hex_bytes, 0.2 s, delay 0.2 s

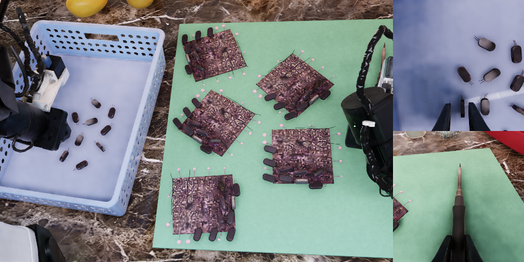R 216 720 423, 18 56 81, 97 0 -22, 15. L -332 710 412, 11 93 34, 95 0 -31, 23. Camera 736, -11 87 49, 99 12 0

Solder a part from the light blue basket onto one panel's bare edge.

8AA80B77C7FB7F77F8FFF7FB8068097FB7FF7F8C3F
